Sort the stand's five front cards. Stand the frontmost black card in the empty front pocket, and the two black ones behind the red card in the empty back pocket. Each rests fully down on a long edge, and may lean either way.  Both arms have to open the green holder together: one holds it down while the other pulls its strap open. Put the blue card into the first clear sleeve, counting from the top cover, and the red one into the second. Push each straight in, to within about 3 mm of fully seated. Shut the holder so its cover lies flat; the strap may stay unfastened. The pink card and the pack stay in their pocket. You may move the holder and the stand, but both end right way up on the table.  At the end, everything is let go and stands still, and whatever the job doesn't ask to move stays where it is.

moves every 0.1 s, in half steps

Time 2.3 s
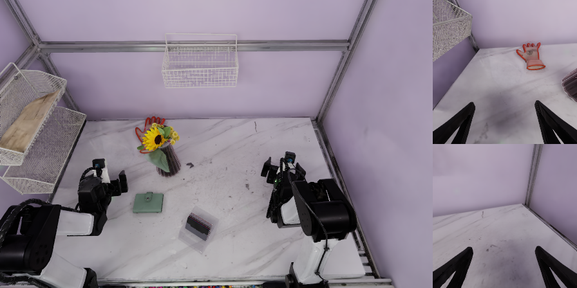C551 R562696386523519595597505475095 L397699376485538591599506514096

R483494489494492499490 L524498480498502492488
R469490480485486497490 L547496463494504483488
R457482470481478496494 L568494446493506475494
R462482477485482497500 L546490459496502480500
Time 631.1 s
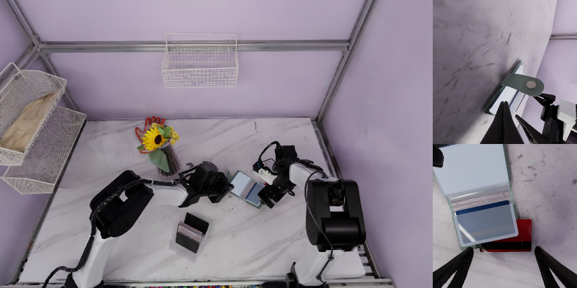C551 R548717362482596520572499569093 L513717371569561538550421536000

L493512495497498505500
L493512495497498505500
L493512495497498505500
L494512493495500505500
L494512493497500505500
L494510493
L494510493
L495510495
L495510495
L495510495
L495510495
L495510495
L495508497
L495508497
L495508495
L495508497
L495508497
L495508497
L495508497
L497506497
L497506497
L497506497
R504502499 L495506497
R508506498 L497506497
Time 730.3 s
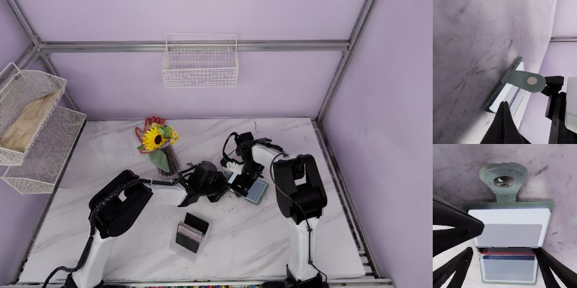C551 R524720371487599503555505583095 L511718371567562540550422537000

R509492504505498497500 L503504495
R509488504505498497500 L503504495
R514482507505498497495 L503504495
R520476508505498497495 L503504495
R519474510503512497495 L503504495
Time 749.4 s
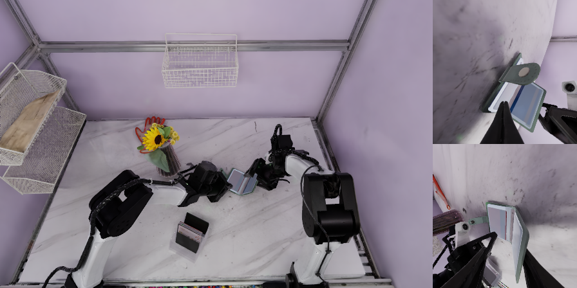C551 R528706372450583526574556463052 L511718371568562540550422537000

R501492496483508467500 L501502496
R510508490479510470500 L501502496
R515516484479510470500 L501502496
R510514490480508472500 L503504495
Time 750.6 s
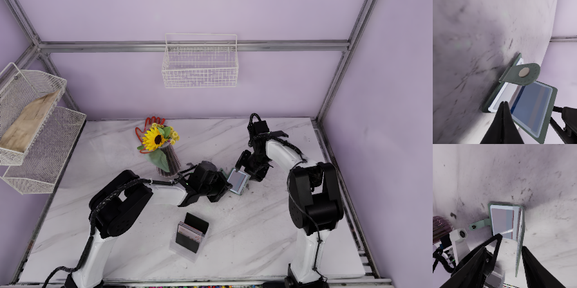C551 R523704375469594515583535456052 L511718371568562540550422537000

R520508488494504489500 L501502496
R520508488494504489500 L501502496
R516506490496504491500 L501502496
R511504496497502495500 L501502496
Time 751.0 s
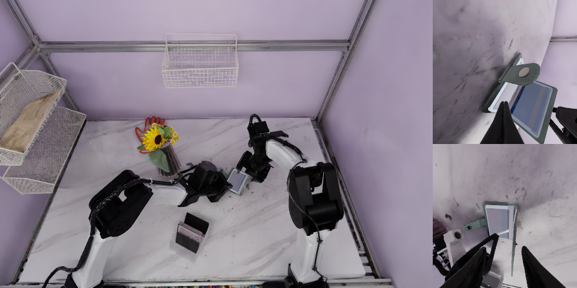C551 R524704373472595514584531455052 L511718371568562540550422537000

R507502496 L503502495
R503502497 L501504496
L501502496
L501502496
L501504496
L501502496
R493500504499500494500 L503504495
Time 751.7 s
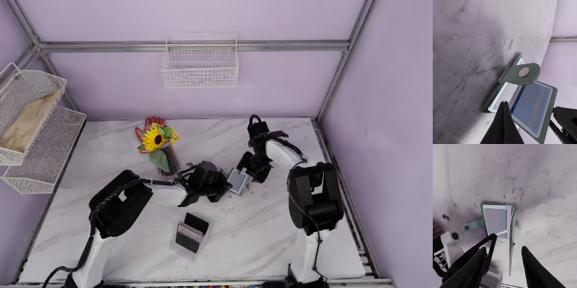C551 R525705373474596513584529454052 L511718371568562540550422537000

R487500507496500491500 L503504495
R484498510493500485500 L501502496
R479496509492500483500 L501502496
R484496503493500485500 L503502495
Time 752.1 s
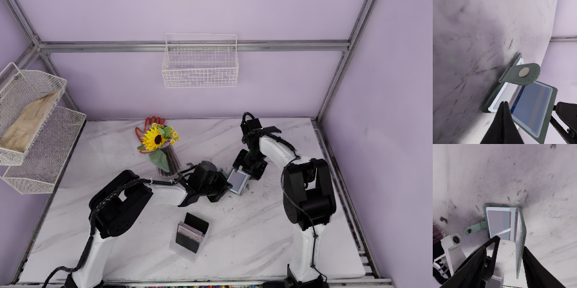C551 R522704375479597511586523454052 L511718371568562540550422537000

R490500500491502486500 L501502496
R494502499491502488500 L503502495
R492502502494502489500 L503502495
R490502500494502489500 L501502496
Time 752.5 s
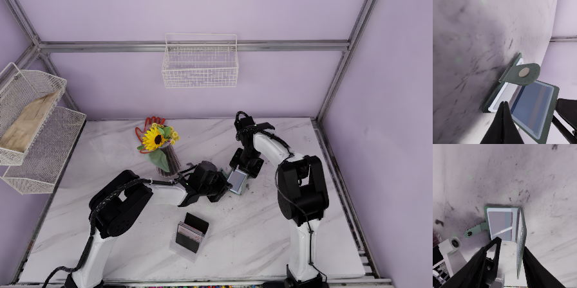C551 R521705376485599508587517453052 L511718371568562540550422537000

R488500503496502491500 L503502495
R490500500496500493500 L501502496
R496500499 L503502495
L503502495
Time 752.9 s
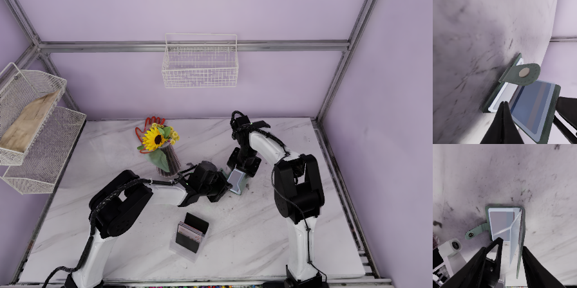C551 R520705377487599507587514453052 L511718371568562540550422537000

L503502495
L501502496
L503502495
L503502495
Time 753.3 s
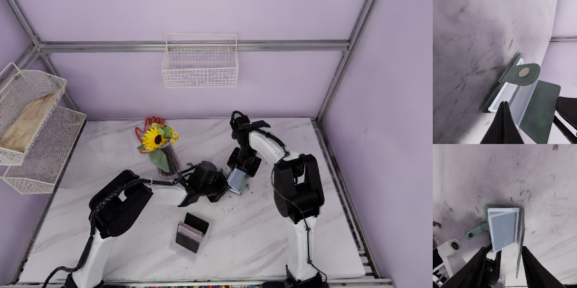C551 R520705377488599506587513453052 L511718371568562540550422537000

L501502496
L501504496
L503502495
L501504496
L501502496
L503502495
R505496497 L501500496
R513492493500500498500 L502496498
R513482493497500495506 L502494498
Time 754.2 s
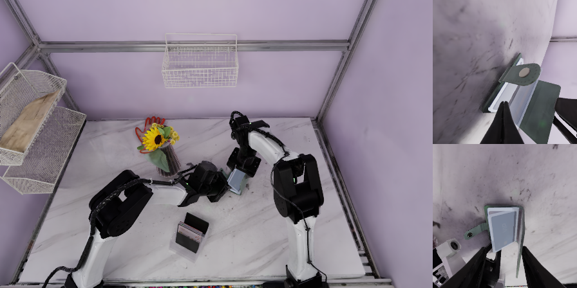C551 R520705376489599505587512453054 L511718371567562540550422537000

R513472495496500493506 L502490498
R505466503496500493508 L502486498
R497472505496500491505 L502484498
R486488503492500491508 L502480498
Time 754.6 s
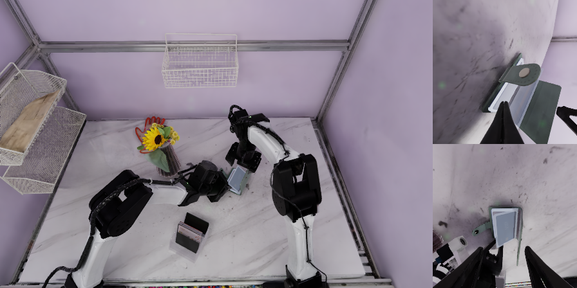C551 R520699379492599506588510453064 L511718371567563539551422537000

R478500501490500490505 L502478498
R482504500490502492505 L497476497
R487504499492502493500 L492474493
R500502492495502495500 L488472490
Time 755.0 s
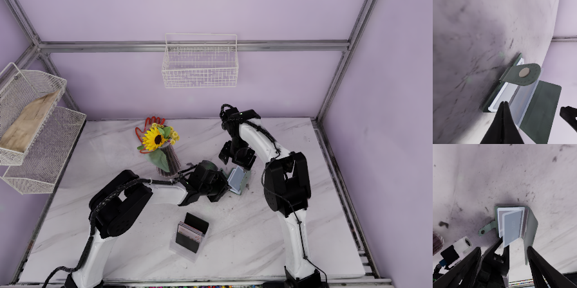C551 R516700380495600503588506453069 L511718371567563539551423538000

R505500493 L483470487
R505500493 L481468488
R505500495 L482464492
R503500495 L482462494
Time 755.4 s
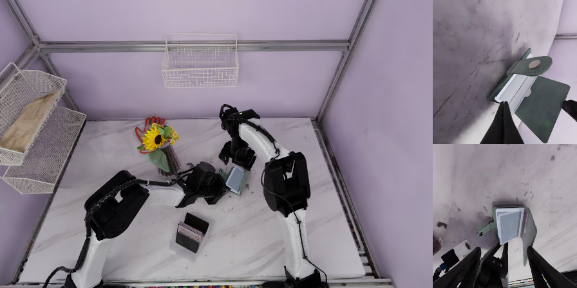C551 R516700380496600503588505453069 L509718367567566536553425539000

R503500495 L485460495505500495500
R503500495 L484446501509500492500
R503500497 L490428508514498489500
L490426510514498489500
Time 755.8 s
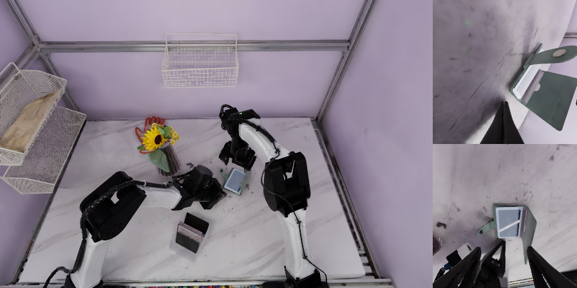C551 R516700380496600502588505453069 L505721363564569533555428542000

L498426519515498486500
L499422523517498486500
L499420525517498486500
L497418523519498486500
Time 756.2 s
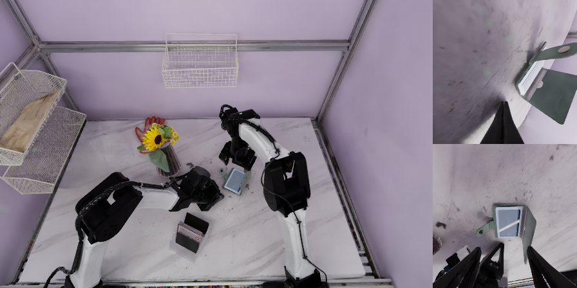C551 R516700380496600502588504453069 L502721361564571531556430543000

L497414525519498484500
L502414526521498483500
L507414531521498483500
L513416534523498483500
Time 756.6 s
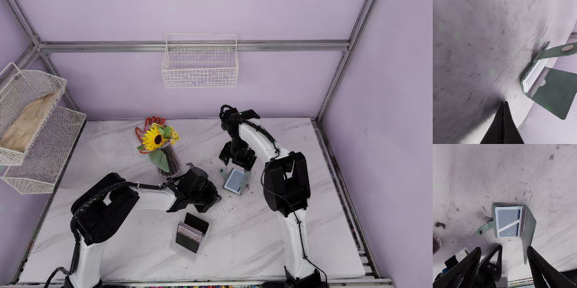C551 R516700379496600502588504453069 L500721360563572530557431545000

L514416536523498483500
L514414536523498483500
L514416536523498483500
L518416537522498481500
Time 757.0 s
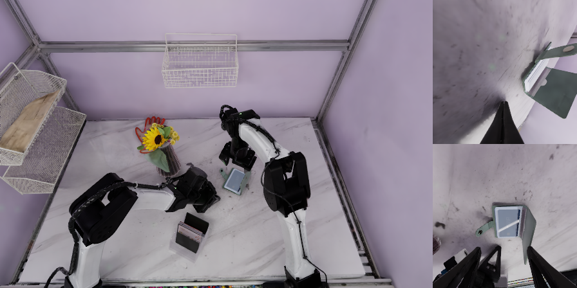C551 R516700379496600502588504453069 L499720360562573530558432545000

L523418538524498480500
L528422537524500480500
L529434531520500481500
L526450527517500484500
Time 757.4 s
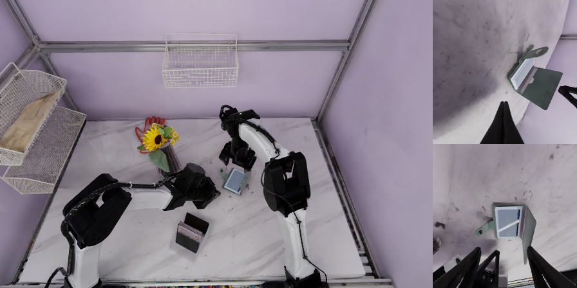C551 R516700379496600502588504453069 L500714362564568534555428542000

L521466522514500487500
L516474517510500490500
L513480512507500492500
L508488507
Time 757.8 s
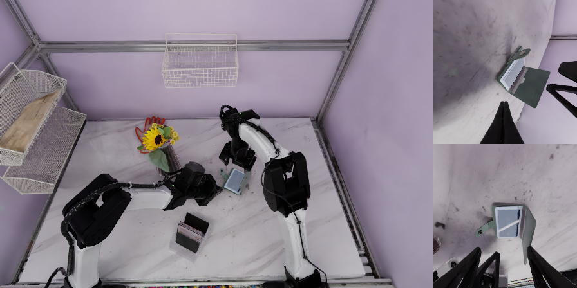C551 R516700379496600502588504453069 L502711364567564537552423538000

L505494503
hold
L500504498
L500504498
L500504498
L500504498
L499504496
L499504496
L499506496
L499506496
L498504498
R492500500 L498504498
R484502499501500504500 L498504498
R485510499 L498504498
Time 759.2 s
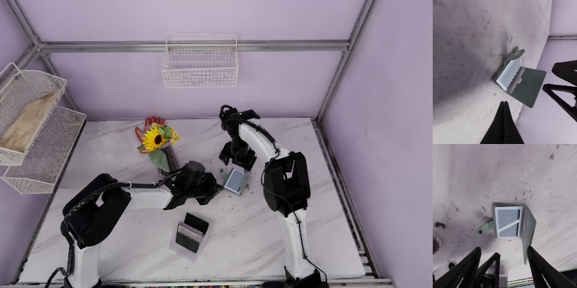C551 R516700379496600502588504453069 L502710365568563538551422537000

R485518499 L498504498
R486524501503500505500 L500504498
R485522505506500507500
R487524507508500509500
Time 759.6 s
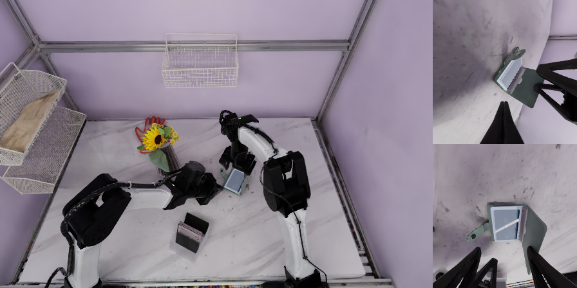C551 R517705377497600500588502453069 L502710365568563538551423538000

R488522509508500510500
R492524510508500510500
R494526511508500510500
R493516514508500510500
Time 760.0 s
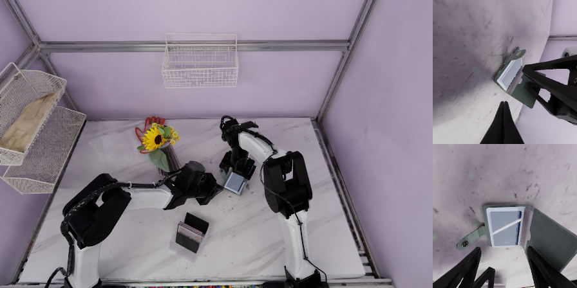C551 R516711376496600500588504453069 L502710365568563538551423538000

R491514514508500509500
R492510518510500508500
R495512515508500507500
R495506513506500507500
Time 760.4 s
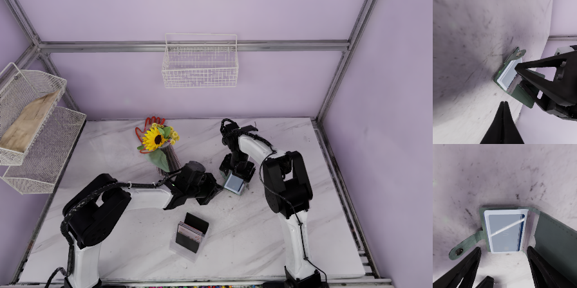C551 R516714376495600501588505453069 L502710365568563538551423538000

R495504515506500507500
R497508513505500505500
R498514509503500505500
R500516508503500505500
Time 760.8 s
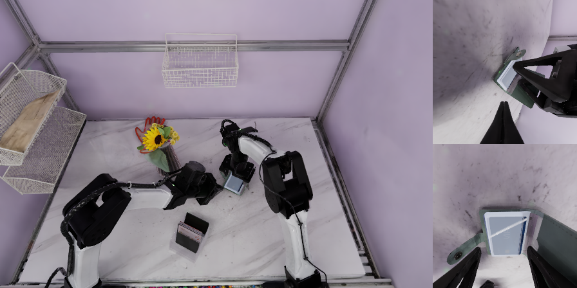C551 R516715376494600502588506453069 L502710365568563538551423538000

R498510511503500505500
R498506511503500505500
R496502511503500505500
R498502511
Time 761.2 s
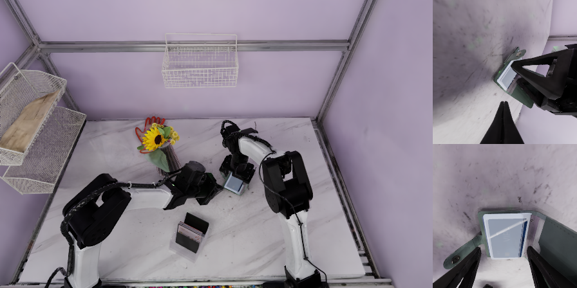C551 R516716377494600503588507453069 L502710365568563538551423538000

R498502509
R498502509
R497502507
R497502505
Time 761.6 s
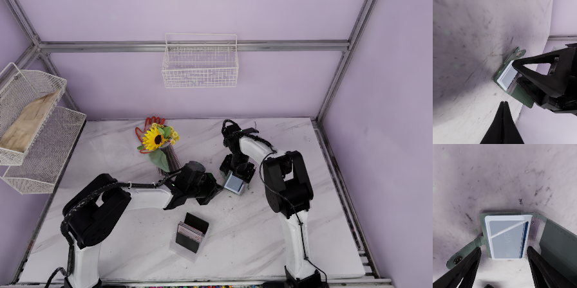C551 R516716378492600504588508452069 L502710365568563538551423538000

hold
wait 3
R502506500
R502510502
R502514502
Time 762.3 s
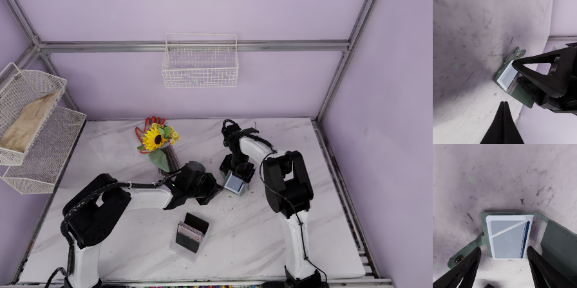C551 R516716378492600504588509453069 L502710365568563538551423538000

R504518501
R503520497
R503522495
R503522495
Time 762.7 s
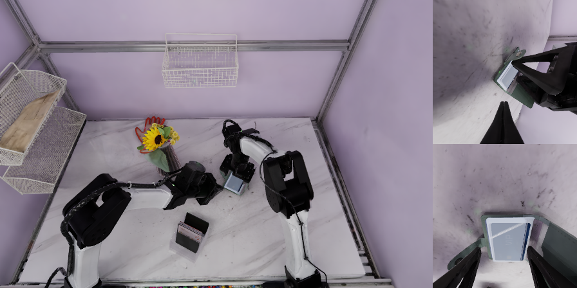C551 R516717378491600505588510453069 L502710365568563538551423538000

R503522495
R503522495
R503520493
R503518493
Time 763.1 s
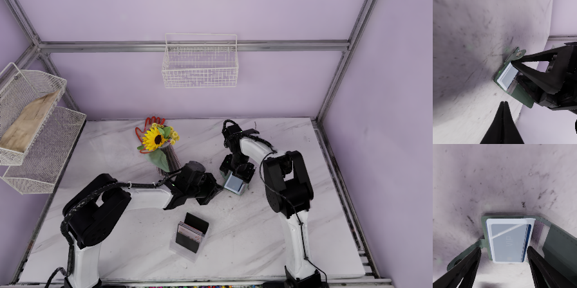C551 R516717378491599505588510453069 L502710365568563538551423538000

R503518493
R503518493
R503518493
R503516495
R502510498
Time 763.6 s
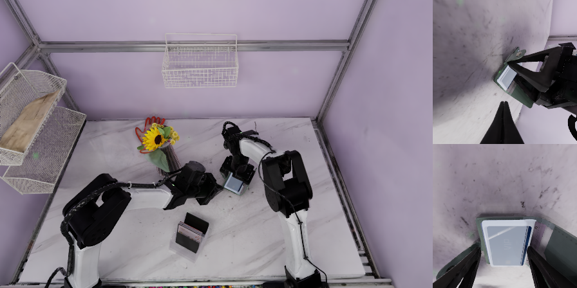C551 R516719378492600503588509453069 L502710365568563538551423538000

hold
hold
hold
hold
hold
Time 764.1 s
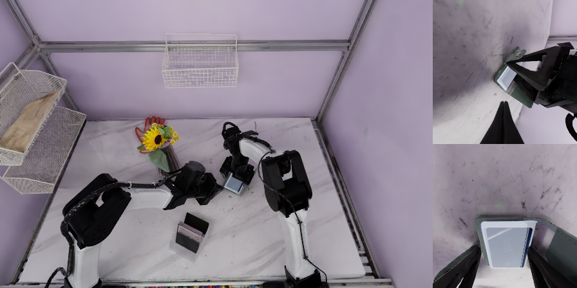C551 R516720378492600503588509453069 L502710365568563538551423538000

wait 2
R502496502
R502494500
R502494500502500500495
R502496500502500500495
R502496500502500500495
R502496498
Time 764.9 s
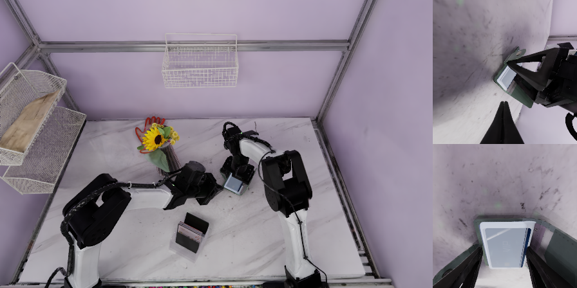C551 R516720378492600503588509453064 L502710365568563538551423538000

R502496498
R502494498
R500492500
R500492500
R500492502
R500492502
R500492502
R500492502
R500492502
R500492502502500500495
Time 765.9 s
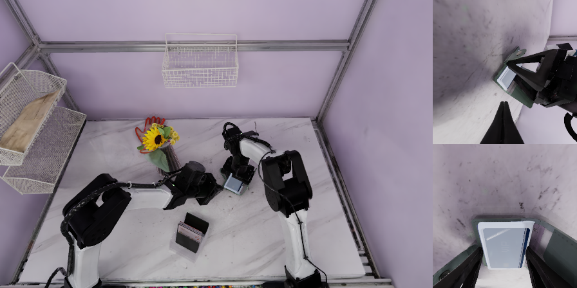C551 R517720378492600503588508453062 L502710365568563538551423538000

R498494502502500500495
R498496502500500500495
hold
hold
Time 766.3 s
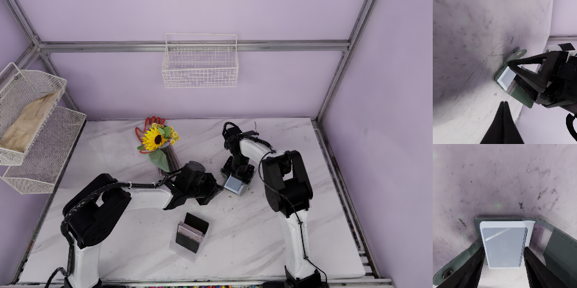C551 R517720378492600504588509453057 L502710365568563538551423538000

hold
hold
hold
R498498500500500500495
R498498500500500502495
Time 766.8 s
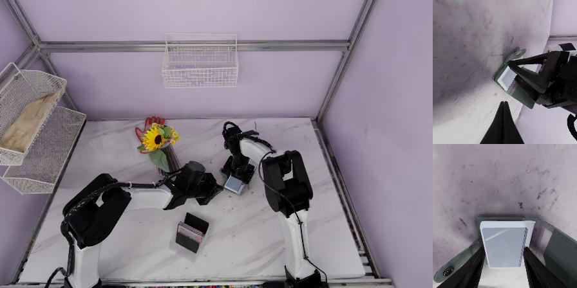C551 R517719378492600504588509453056 L502710365568563538551423538000

R498500500500500502495
R498500500500500502508
hold
hold
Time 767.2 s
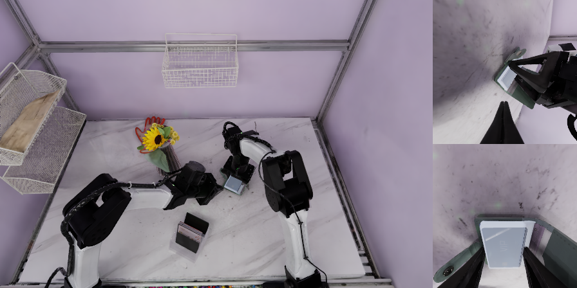C551 R517719378492600504588509453056 L502710365568563538551423538000

hold
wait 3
R498500500500500500514
hold
R500500500500500500496
